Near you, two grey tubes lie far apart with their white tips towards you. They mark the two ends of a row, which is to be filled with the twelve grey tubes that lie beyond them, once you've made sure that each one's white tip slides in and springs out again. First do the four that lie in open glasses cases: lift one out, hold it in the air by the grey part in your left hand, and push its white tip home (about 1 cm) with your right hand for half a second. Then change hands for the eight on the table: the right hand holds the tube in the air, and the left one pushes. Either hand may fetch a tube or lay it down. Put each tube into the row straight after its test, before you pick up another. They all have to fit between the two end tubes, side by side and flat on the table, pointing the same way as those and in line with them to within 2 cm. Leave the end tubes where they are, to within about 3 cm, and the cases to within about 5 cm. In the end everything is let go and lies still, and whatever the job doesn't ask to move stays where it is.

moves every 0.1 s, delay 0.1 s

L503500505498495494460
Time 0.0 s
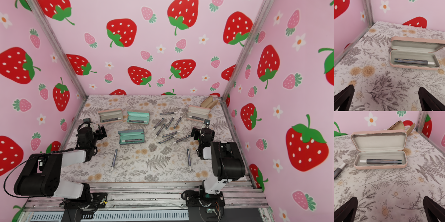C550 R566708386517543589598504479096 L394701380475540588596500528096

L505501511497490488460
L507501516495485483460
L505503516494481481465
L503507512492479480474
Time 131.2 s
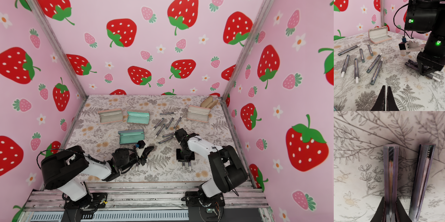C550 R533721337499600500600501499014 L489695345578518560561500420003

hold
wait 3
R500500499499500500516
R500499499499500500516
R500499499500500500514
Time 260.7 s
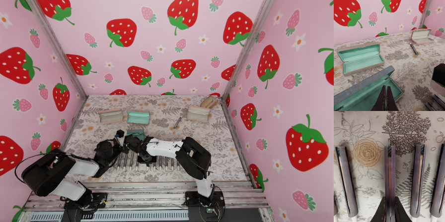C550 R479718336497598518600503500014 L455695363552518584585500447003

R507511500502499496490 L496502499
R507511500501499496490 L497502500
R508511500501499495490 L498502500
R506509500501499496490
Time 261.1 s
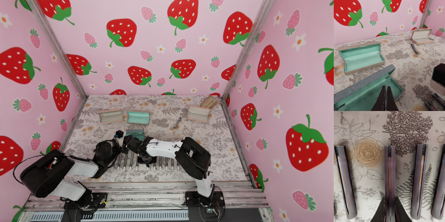C550 R480720336498598518600502501014 L455695363551518584585500448003

R504506500
R503504500
R503504500
R503503499
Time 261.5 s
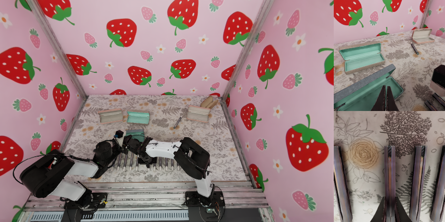C550 R480720336499598520600500502014 L455695363551518584585500448003

R503503499
R502503498
R502503498
R502503498
R502503498
R502503498
R502503498
R502503498
R502503498499500499516
R502502498499500499516
R502502498499500499514
R497496500
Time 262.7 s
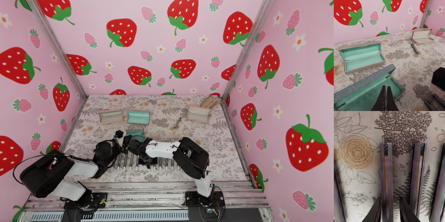C550 R482722335501598519600498502028 L455695363551518584585500448003

R497496500
R497496500
R497496501
R497496501
R497496501
R497496500
R497496500
R497496501
R497496501
R497496501
R497496500
R497481499502500505500 L500500500500500500525
R497466498504500509500 L500500500500500500525
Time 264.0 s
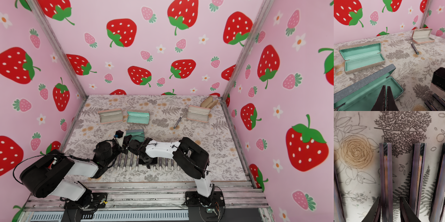C550 R482722335501598519600498502028 L454695363551518584585500448014

R497453497505499512500 L500500500500500500514
R504445495506499513500 L514499506497500502500
R509443493506499513500 L527498512494500504500
R518450489505499510500 L538496519492500505500
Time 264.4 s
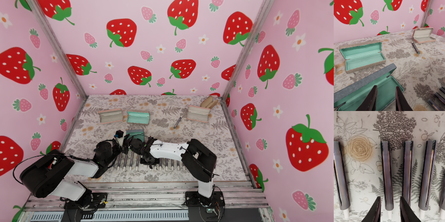C550 R484714334496598522600504502028 L456695364550520584586500449028

R526462486504499508500 L541497521491499505500
R531470486504499508500 L538504520488498507500
R534475486504499508500 L536508518487498508500
R533476487504499509500 L536508518487498508500
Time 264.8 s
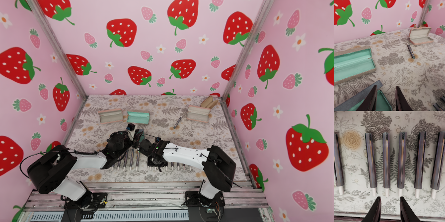C550 R495707328492597523600507503028 L470692370551527582585500447028

R531477489505500510500 L537508518487498508500
R532478490505500510500 L537510517487498508500
R533480490505500510500 L537512516487498508500
R534480490505499509500 L536514515487499508500
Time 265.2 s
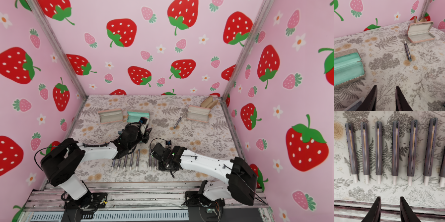C550 R508704323488596525599512504028 L483692377548538579585500448028

R534481489504499509500 L536515515487499508500
R521484493504499507500 L535517515488499508500
R508487498503499506500 L536518514488499508500
R498489501502499504500 L535520513488499508500
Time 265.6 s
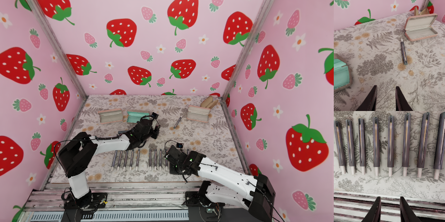C550 R519702319484595528599516504028 L495695383545549574586500448028

R495489503502499505500 L535520513488499508500
R495489503503500505500 L534521512488499508500
R494487504504500506500 L531520510488499508500
R494488504503500506500 L522517505490499507500
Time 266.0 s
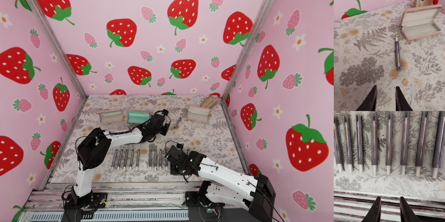C550 R520702318484595526599515505028 L508700389542559569586499448028

R494490504503500505500 L515519502491499507500
R495492504502500503500 L511519501492500506500
R495494503502500503500 L512518502493500505500
R495495503 L511516500494500505500
